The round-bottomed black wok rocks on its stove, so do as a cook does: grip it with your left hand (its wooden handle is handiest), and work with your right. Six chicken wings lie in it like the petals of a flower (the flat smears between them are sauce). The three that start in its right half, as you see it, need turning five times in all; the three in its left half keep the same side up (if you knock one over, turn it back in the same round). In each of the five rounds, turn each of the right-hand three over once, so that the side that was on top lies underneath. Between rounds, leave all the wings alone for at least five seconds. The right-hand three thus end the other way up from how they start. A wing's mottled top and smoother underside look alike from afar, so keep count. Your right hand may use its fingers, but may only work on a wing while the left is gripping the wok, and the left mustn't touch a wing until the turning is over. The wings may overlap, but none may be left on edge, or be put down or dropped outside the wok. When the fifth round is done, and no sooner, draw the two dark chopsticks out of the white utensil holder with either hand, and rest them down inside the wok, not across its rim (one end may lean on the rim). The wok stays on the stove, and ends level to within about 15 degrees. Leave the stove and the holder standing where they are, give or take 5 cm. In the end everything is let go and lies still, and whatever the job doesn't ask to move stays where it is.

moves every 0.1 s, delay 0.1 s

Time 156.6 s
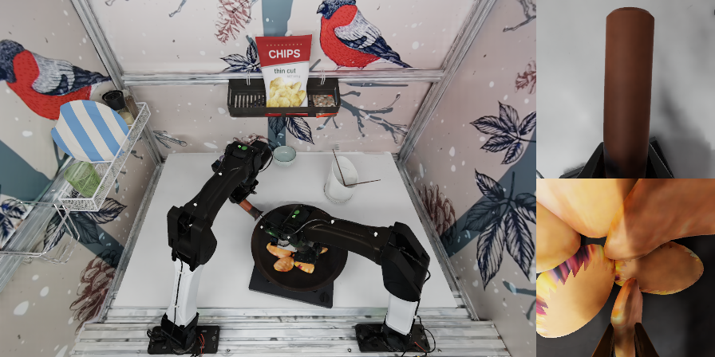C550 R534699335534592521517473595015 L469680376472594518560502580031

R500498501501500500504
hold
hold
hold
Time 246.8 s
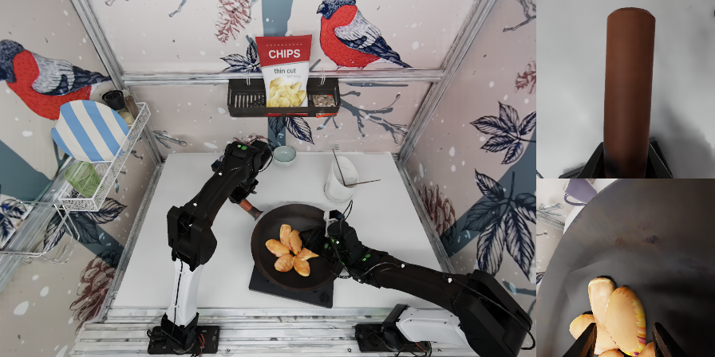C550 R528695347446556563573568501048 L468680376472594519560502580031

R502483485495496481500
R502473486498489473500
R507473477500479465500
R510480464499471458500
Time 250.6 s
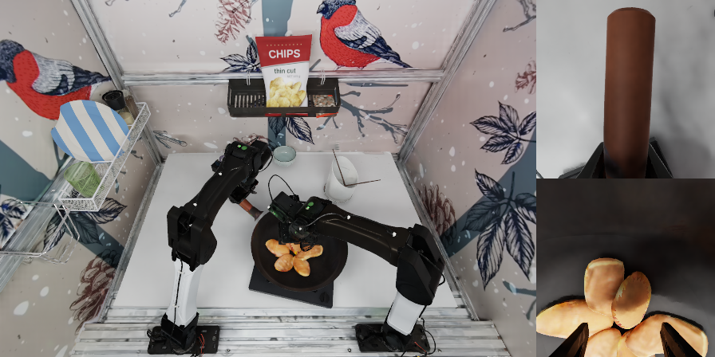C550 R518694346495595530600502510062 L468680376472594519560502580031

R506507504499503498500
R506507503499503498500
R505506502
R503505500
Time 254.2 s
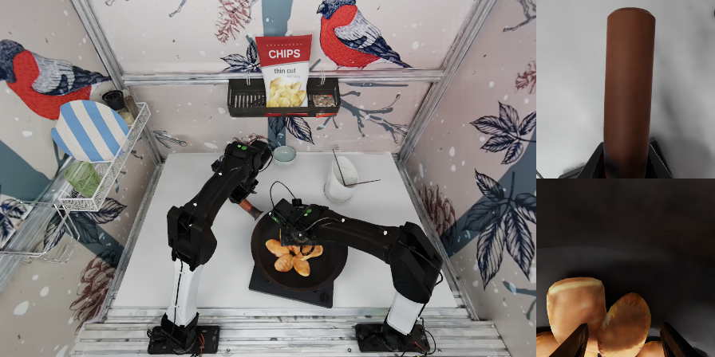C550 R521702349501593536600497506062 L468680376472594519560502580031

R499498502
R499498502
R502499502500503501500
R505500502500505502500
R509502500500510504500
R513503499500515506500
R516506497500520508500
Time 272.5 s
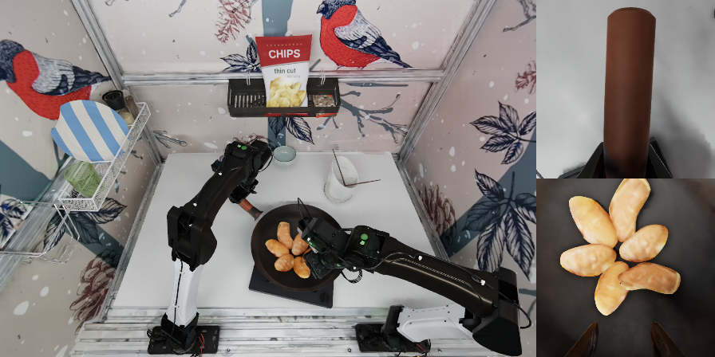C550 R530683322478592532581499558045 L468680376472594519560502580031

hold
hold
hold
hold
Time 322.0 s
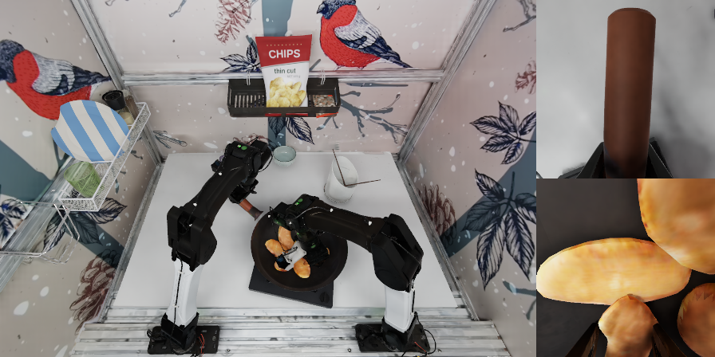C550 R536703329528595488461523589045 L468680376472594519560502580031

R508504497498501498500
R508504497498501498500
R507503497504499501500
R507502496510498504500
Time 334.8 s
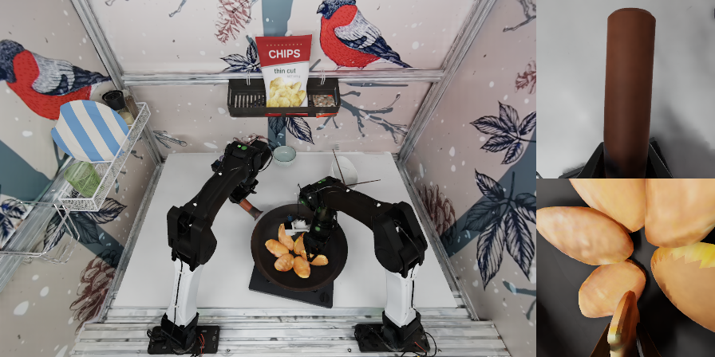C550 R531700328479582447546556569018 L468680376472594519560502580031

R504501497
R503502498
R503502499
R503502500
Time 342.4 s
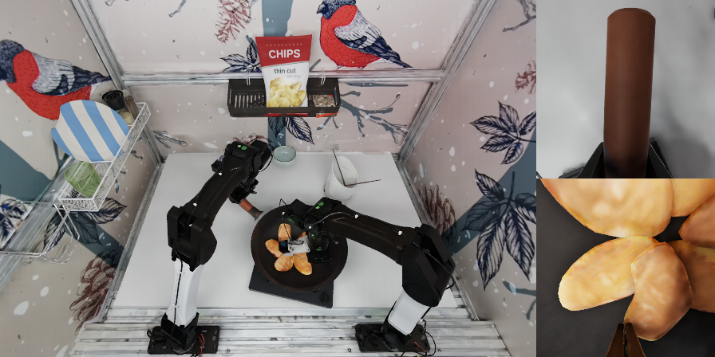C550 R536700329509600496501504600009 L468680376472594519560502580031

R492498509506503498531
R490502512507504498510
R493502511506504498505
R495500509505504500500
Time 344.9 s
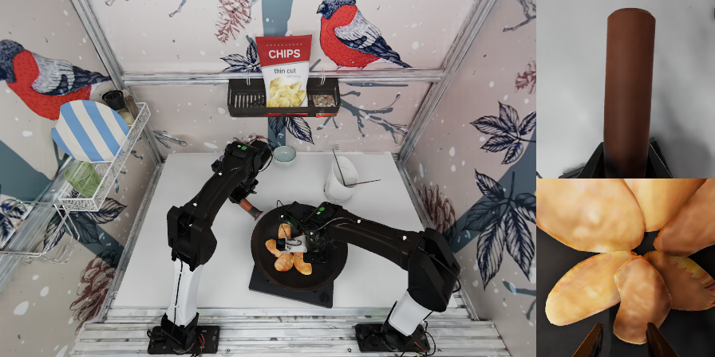C550 R533701331506600507505492600037 L468680376472594519560502580031

R507513502
R508515501
R508513500
R508512500
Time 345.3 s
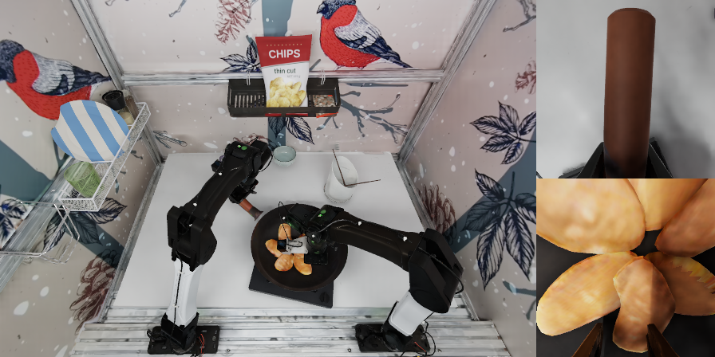C550 R534703332504600508505491599037 L468680376472594519560502580031

R509512499497500498500
R509512499497500498500
R509512499497500498500
R509512499498500497500
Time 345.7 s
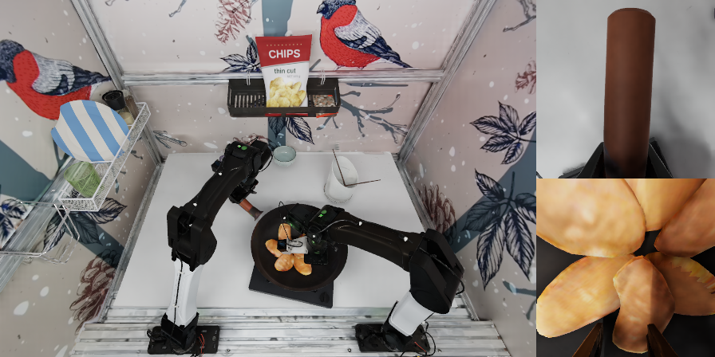C550 R534703332503600509506491599037 L468680376472594519560502580031

R509511499498500497500
R509511499498500497500
R509511499498500497500
R509511499498500496500
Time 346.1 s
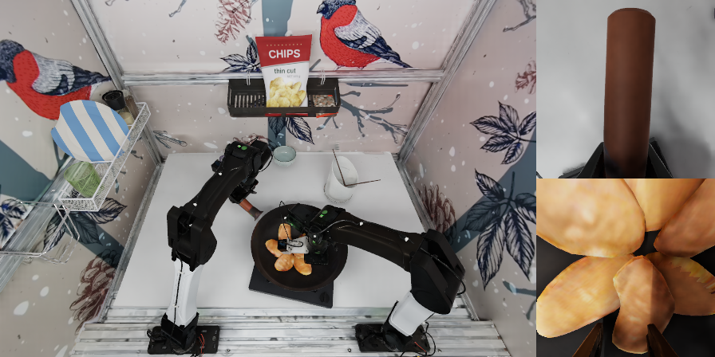C550 R534703332503600509506491599037 L468680376472594519560502580031

R509511499497500496500
R509511499497500496500
R509511499497500496500
R503502499497500496514
R498493499497500496514
R498492505502502495507
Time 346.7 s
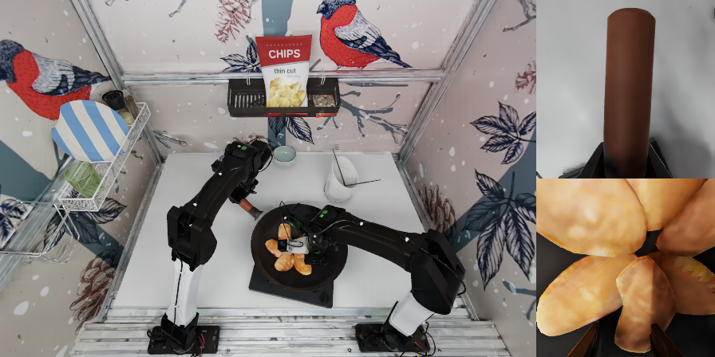C550 R534703332503600508505492600046 L468680376472594519560502580031

R498493509506504495500
R502496505505504496494
R501500502503502497494
R501504500502501498493
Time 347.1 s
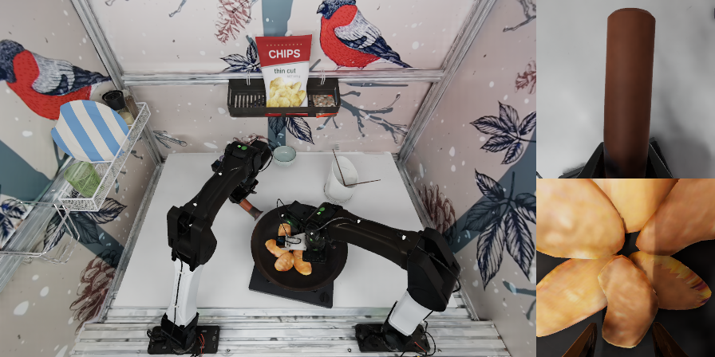C550 R534701334506599512508487599046 L468680376472594519560502580031

R502509499
R503513499
R503514498
R502512499
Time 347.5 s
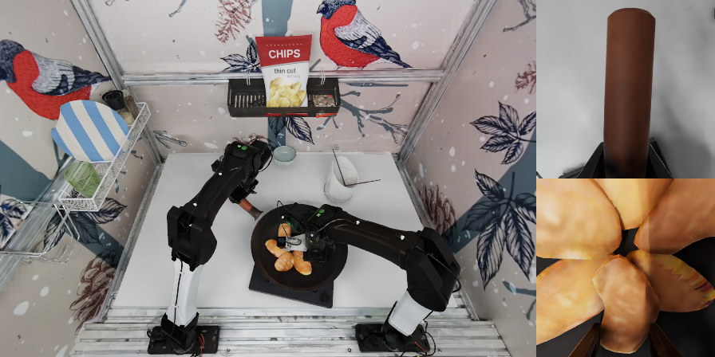C550 R534703335507599514509485599041 L468680376472594519560502580031

R503513498
R504511497
R503510496
R502510496
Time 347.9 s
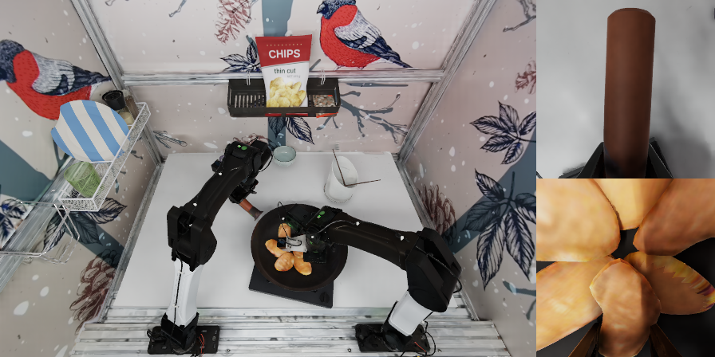C550 R535704335507599515509484598041 L468680376472594519560502580031

R502509495497500499500
R503509496497500499500
R503509495497500498500
R503509496
R503509496
R503509496
R503509496
R503508496
R503509496
R503508496
R503507496505497497495
R503506497513495496495
R503505497518494495494
R502504500521495495504
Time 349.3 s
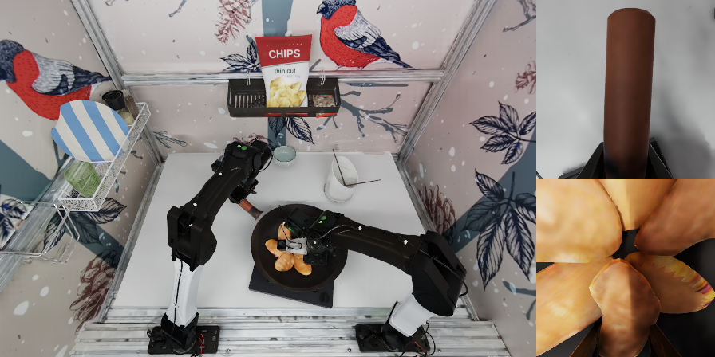C550 R534704335506597524505476597039 L468680376472594519560502580031

R503504502519497495500
R504504503517497495504
R504504503512499496500
R506504501508500496504
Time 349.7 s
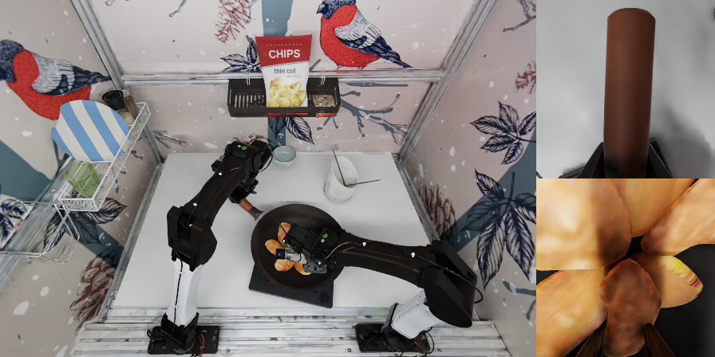C550 R533705335506590543499457590032 L468680376472594519560502580031

R506502500504501497504
R506500498501501497500
R504493498500501497504
R502486497500501497500
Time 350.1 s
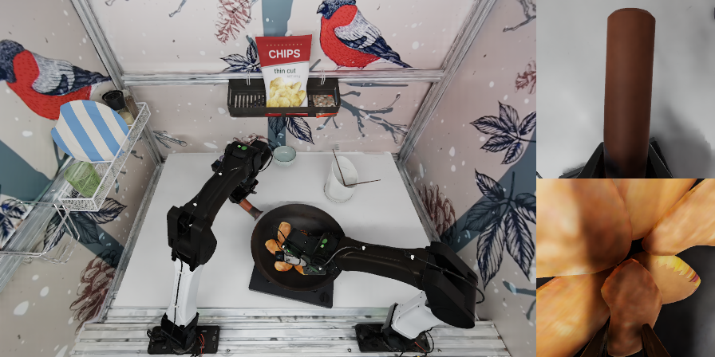C550 R533705335507588547497453588027 L468680376472594519560502580031

R499476498500502497504
R496468498501502498504
R496473499501501499504
R497482499502501499504
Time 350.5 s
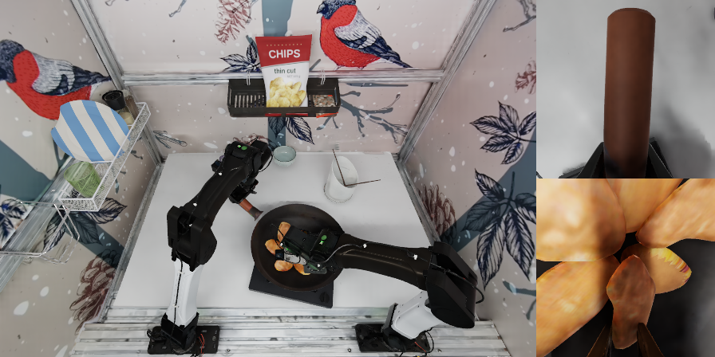C550 R533700334509589546497454589020 L468680376472594519560502580031

R500489500501501499504
R499490500502501500504
R500500500500500500504
R500500500500500500504
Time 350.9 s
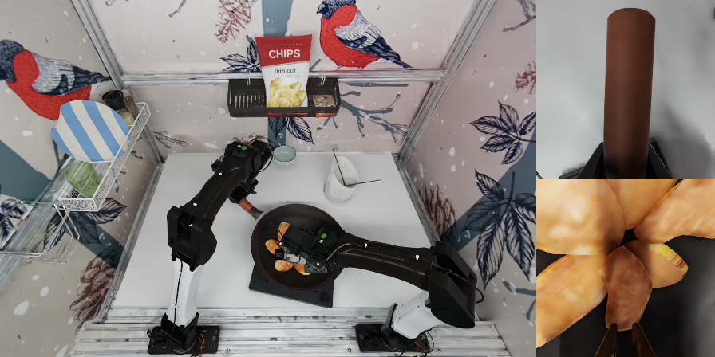C550 R534699334511589545497455589012 L468680376472594519560502580031

R500500500500500500504
R500500500500500500504
R500500500500500500504
R500500500500500500504
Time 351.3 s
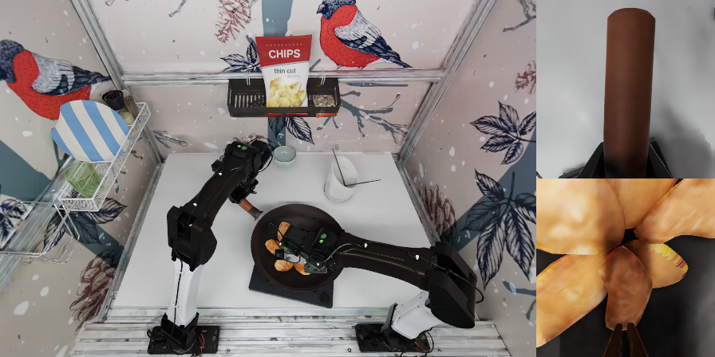C550 R534699334511589545497455589002 L468680376472594519560502580031

R500500500500500500504
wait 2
R499501503493500501540
R499502505486500502540
R497502508478499503540
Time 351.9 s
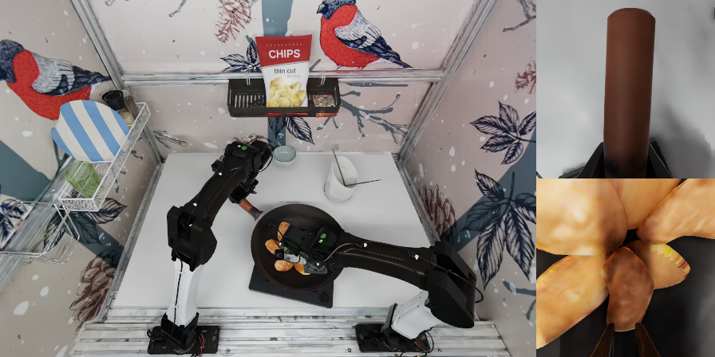C550 R534700334511590542497458591028 L468680376472594519560502580031

R496499509474498504523
R495500504472496505515
R496501499472495504500
R498501493479495503500
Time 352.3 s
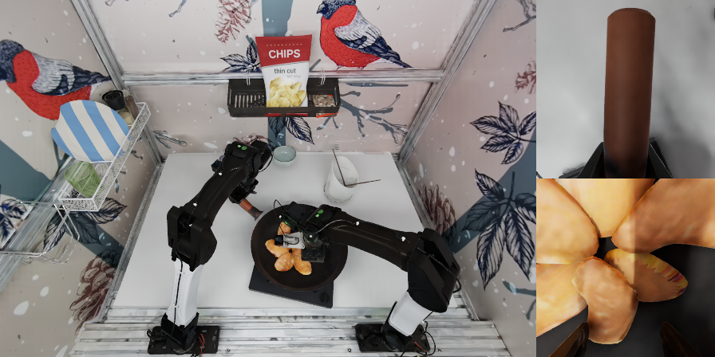C550 R533700340508597522501478597062 L468680376472594519560502580031

R498499490486495502500
R499497489492496502500
R499496493495497502500
R498496496497498502500
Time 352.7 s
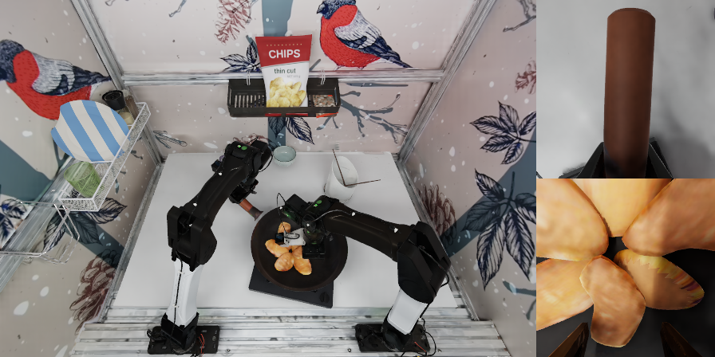C550 R533701339507599510499490599062 L468680376472594519560502580031

R498495497497498501500
R498495498
R498496500
hold
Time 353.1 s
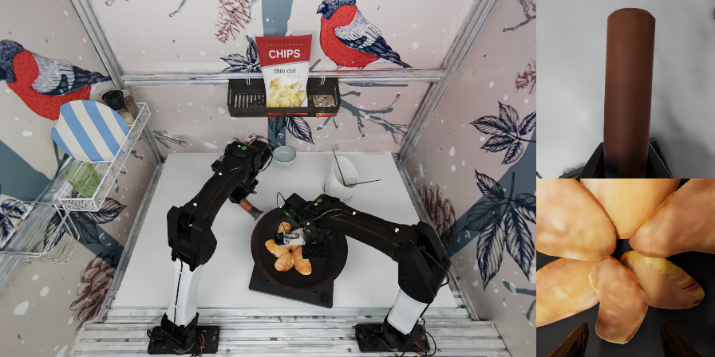C550 R532700338506600508498492600062 L468680376472594519560502580031

hold
hold
hold
hold
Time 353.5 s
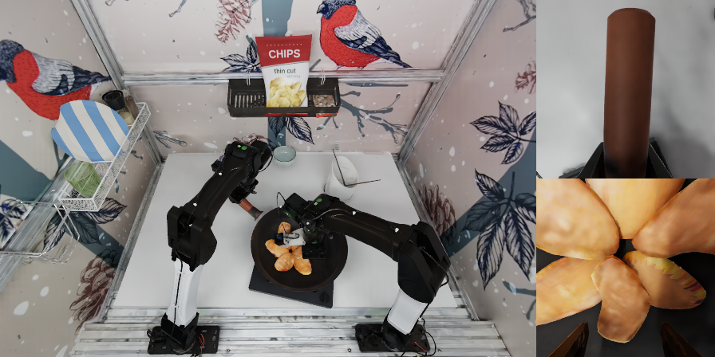C550 R532700338506600507497493600062 L468680376472594519560502580031

hold
hold
R504502499501508501495
R507505498501516502495
R507510498501515502492
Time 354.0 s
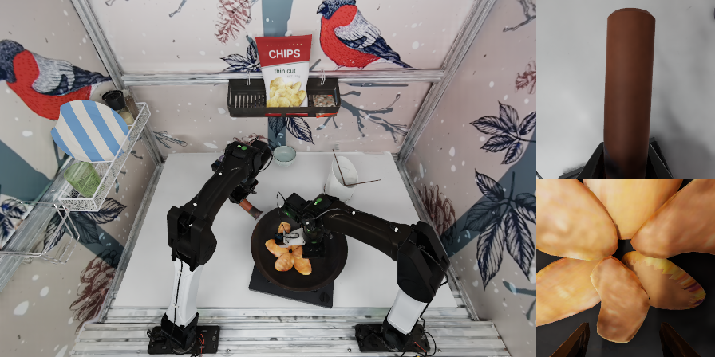C550 R533700338506600507500493600059 L468680376472594519560502580031

R507513498501511502495
R504512499501506502500
R502510500502504503500
R501507501502503503500
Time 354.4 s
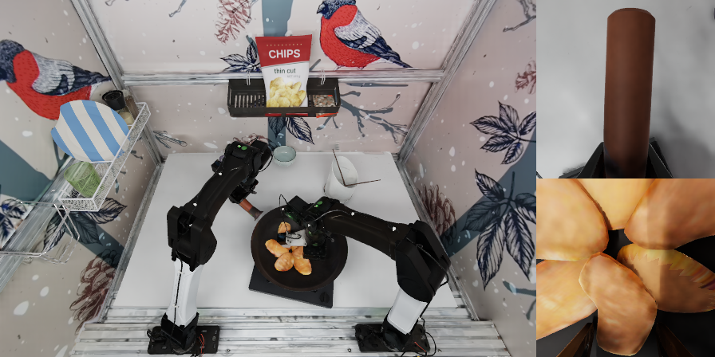C550 R535704337507600505508494600053 L468680376472594519560502580031

R501507500502502502500
R502505500502502502495
R503504498501502501495
R504503498501502500492
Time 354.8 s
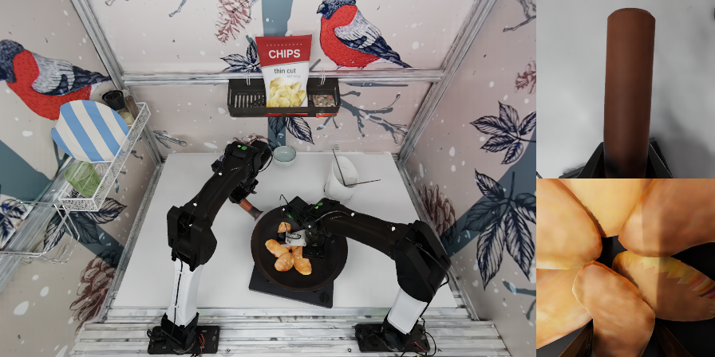C550 R534706338505600506509493599050 L468680376472594519560502580031

R505503498501502500492
R505502498501502500492
R505502499501502500492
R505502499501502499492
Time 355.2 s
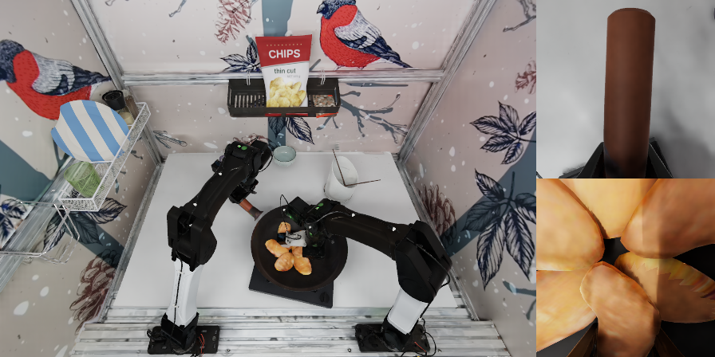C550 R534706338504600506509493599042 L468680376472594519560502580031

R504502498500501499495
R504502498500501498506
R504502498
R504502498
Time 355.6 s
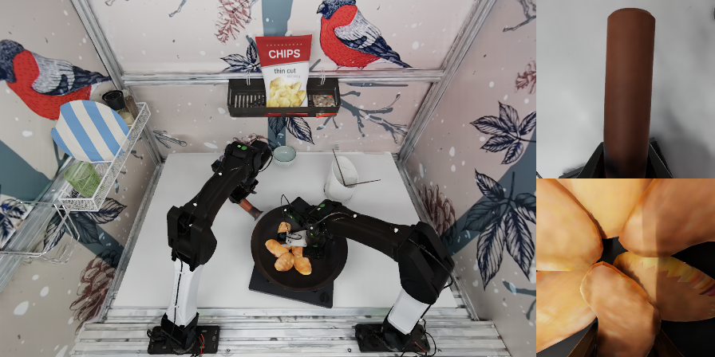C550 R534706338503600507511493599042 L468680376472594519560502580031

R502498498
R502493497
R500487497
R499482497
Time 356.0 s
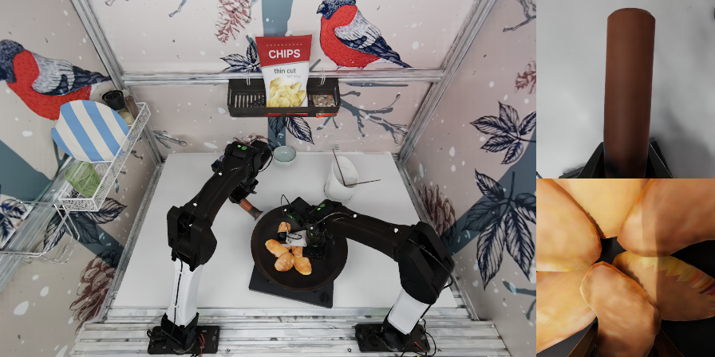C550 R534706338503600507512493599042 L468680376472594519560502580031

R499483498
R495485501
R491488503501499503500
R489489504502499504500
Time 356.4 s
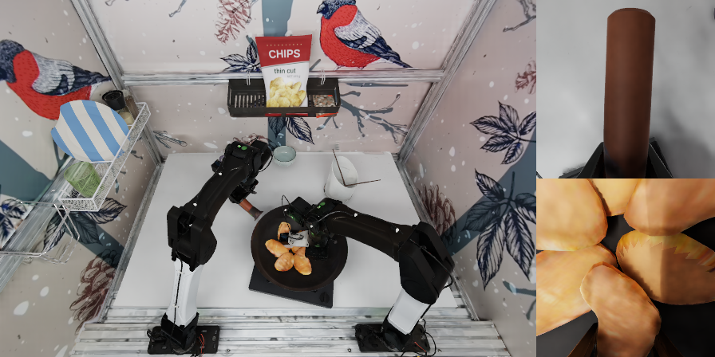C550 R537704336508600505512495599042 L468680376472594519560502580031

R488489505502499504500
R488489506502499504500
R489491505502499504500
R493495501
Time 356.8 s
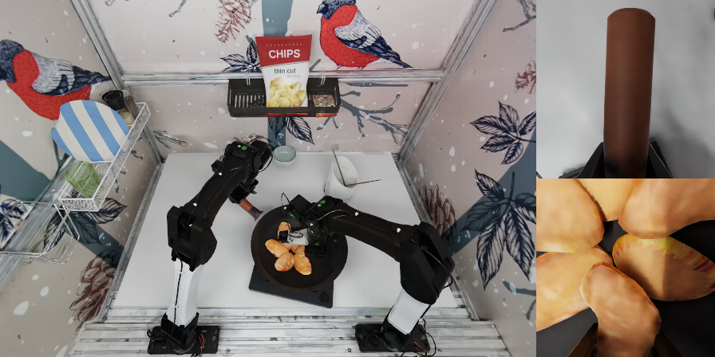C550 R536702337507600506512493599042 L468680376472594519560502580031

R496499499
R497500499
R498500499
hold
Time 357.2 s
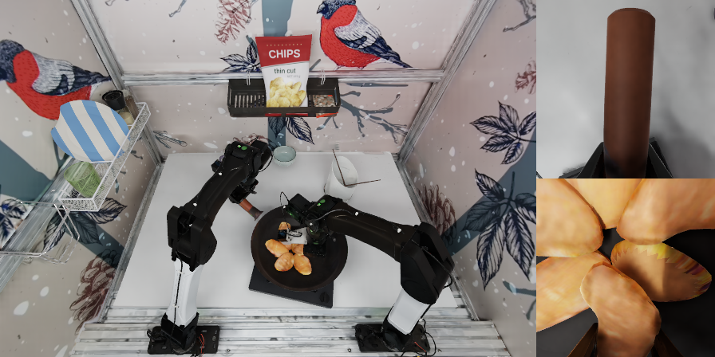C550 R535702337506600507512493599042 L468680376472594519560502580031

hold
R502499498495491497500
R505497497490483493500
R509497496485476489500
R514500493481472487500
R517507491484479489500
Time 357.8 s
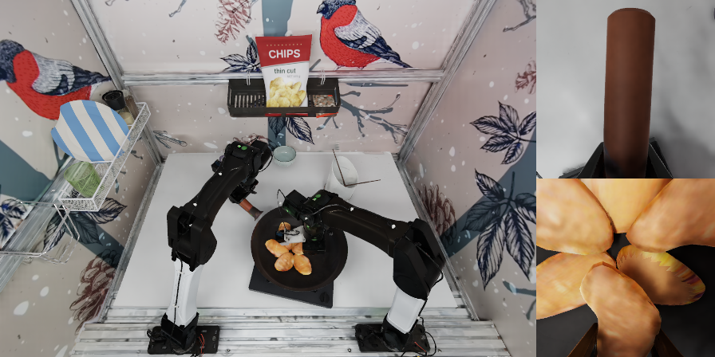C550 R533700338508600503501497600042 L468680376472594519560502580031

R519512490488486492500
R518513492492493495500
R516514493494496496500
R513512494495498497500
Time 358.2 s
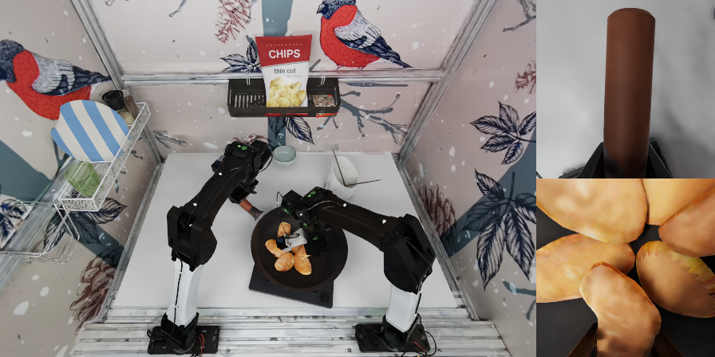C550 R536701337516599495483508598042 L468680376472594519560502580031

R509509497496499498500
R508507498497499499514
R507507498497499499511
R507507498497500498506
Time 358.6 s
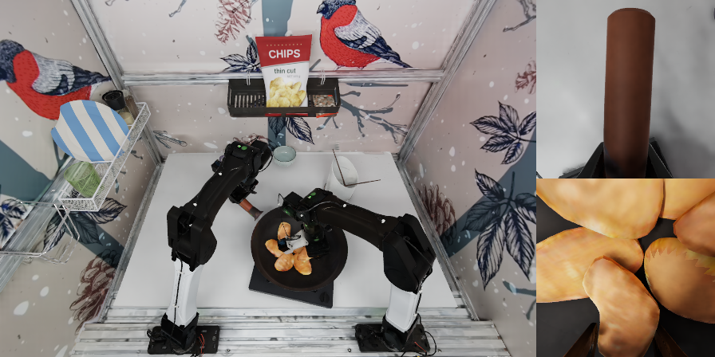C550 R537702336516598494482509598050 L468680376472594519560502580031

R508507498497500498500
R507506498
R505505498
R500499499
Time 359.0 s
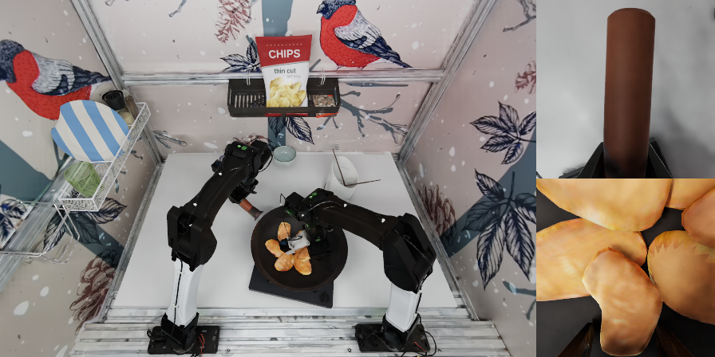C550 R539703336517598492483511598053 L468680376472594519560502580031

R498495499
R495488500
R493480500
R487482495500490504500
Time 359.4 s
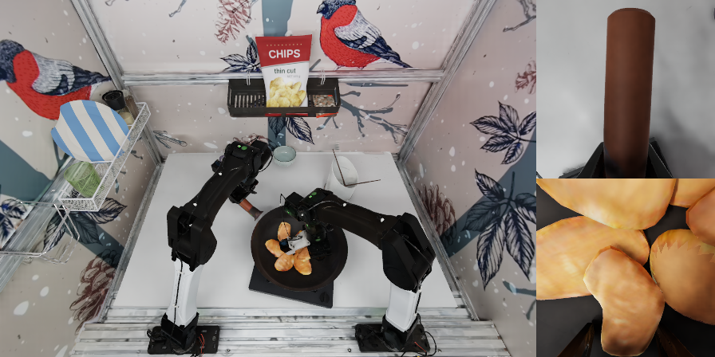C550 R539703336518598491482512598053 L468680376472594519560502580031

R483487488499479507500
R486492486499481505500
R490492490500487504500
R494490497502494504500
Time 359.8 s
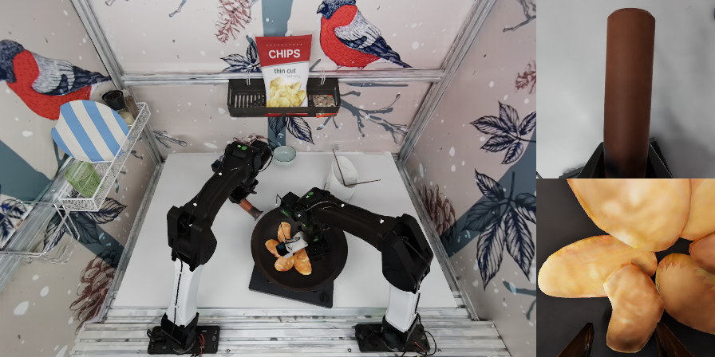C550 R535701335516598491470513595053 L468680376472594519560502580031

R497490499502497503500
R497490499502498503500
R497490499503498503500
R497491499502499503500
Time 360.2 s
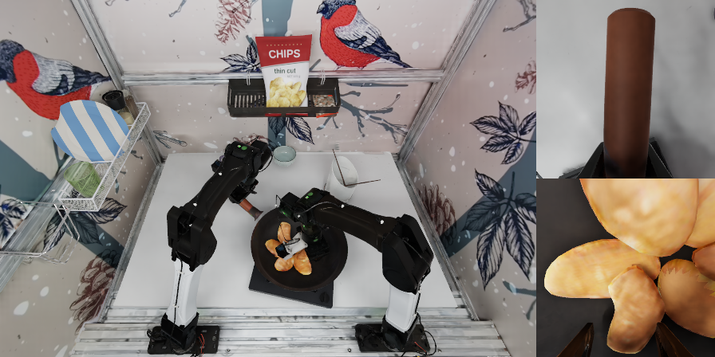C550 R535700334515599492466513593053 L468680376472594519560502580031

R498494499
R498499499
hold
hold
